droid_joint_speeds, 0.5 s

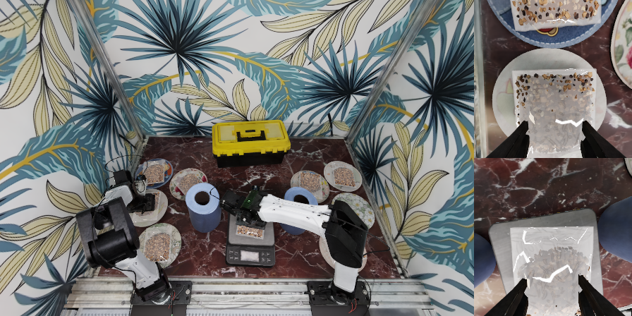R joints 60 109 82 -59 19 69, 234 -11 78, 30 -10 -95, -19 -98 5, 59. L joints 26 96 54 -32 7 18, 312 433 28, 29 1 -96, 11 -99 2, 59. Camera -97 54 880, 62 -1 -78, 0 -100 1

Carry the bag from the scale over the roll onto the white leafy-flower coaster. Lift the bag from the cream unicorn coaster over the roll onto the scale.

[-0.14, -0.17, 0.53, -0.69, 0.04, -0.04, 0.52, -0.37, -0.43, 0.37, -0.77, -0.11, -0.35, 0.52]
